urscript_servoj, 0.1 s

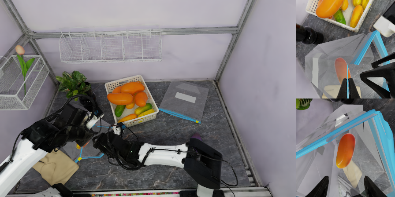R joints 69 101 65 4 10 87, 215 158 156, 47 73 -50, -13 -50 -86, 61. L joints -34 63 71 -66 -13 17, 235 188 237, 54 -11 -83, -65 -69 -33, 1. Camera -121 -60 875, 63 -1 -77, -3 -100 -1
servoj([1.2003, 1.7594, 1.1410, 0.0765, 0.1678, 1.5113]) # right
rq_move(83) # right
servoj([-0.5937, 1.0987, 1.2407, -1.1537, -0.2335, 0.3037]) # left
rq_move(251) # left

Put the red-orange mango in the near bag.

servoj([1.2021, 1.7187, 1.1337, 0.0965, 0.1775, 1.5316]) # right
rq_move(81) # right
servoj([-0.6038, 1.0872, 1.2379, -1.1404, -0.2524, 0.2830]) # left
rq_move(255) # left
